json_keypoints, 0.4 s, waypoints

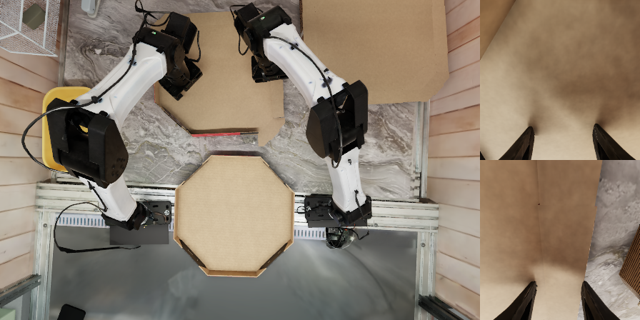R 403 -121 21, -2 -25 -97, 2 -97 25, 49. L 383 146 16, 1 0 -100, 71 -70 1, 59. Camera 139 -13 739, 2 0 -100, -3 -100 0
{"right": {"points": [405.3, -90.3, 137.4, 401.9, -87.7, 12.7, 403.6, -153.9, 30.1]}, "left": {"points": [382.1, 146.2, 135.8, 411.2, 118.9, 16.0, 355.2, 174.0, 15.6]}}

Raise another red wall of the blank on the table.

{"right": {"points": [406.3, -120.9, 132.0, 404.1, -77.5, 12.6, 405.7, -161.2, 11.5]}, "left": {"points": [384.6, 142.9, 122.8, 412.5, 114.2, 2.8, 355.8, 170.7, 2.8]}}
